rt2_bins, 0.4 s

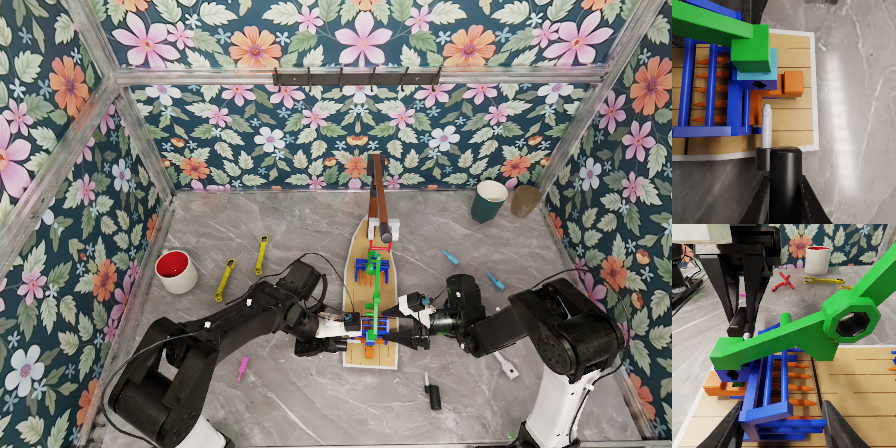R 273 -52 59, 6 97 -25, 100 -6 -2, 55. L 228 74 63, -6 -56 -83, -100 8 2, 22. Camera -107 72 900, 63 -1 -78, -1 -100 0

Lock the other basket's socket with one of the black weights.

0 128 128 128 128 128 128 139 128 127 129 128 128 128 227
